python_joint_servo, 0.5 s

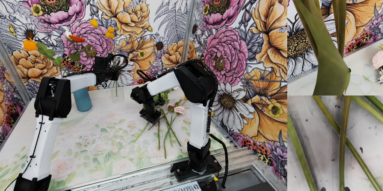R joints 30 102 62 -48 15 85, 288 -190 34, 17 -21 -96, -82 -57 -2, 20. L joints -29 134 115 -2 1 -1, 588 -34 212, 81 -47 -35, -50 -87 1, 4. Camera -284 7 633, 80 -20 -57, -25 -97 0
right.servo_j([0.532, 1.778, 1.074, -0.834, 0.270, 1.486])
right.gripper.move(0.020)
left.servo_j([-0.513, 2.331, 2.001, -0.032, 0.013, -0.023])
left.gripper.move(0.004)

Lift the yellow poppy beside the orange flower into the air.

right.servo_j([0.507, 1.815, 1.027, -0.772, 0.270, 1.461])
right.gripper.move(0.021)
left.servo_j([-0.516, 2.337, 2.014, -0.068, 0.002, -0.024])
left.gripper.move(0.000)
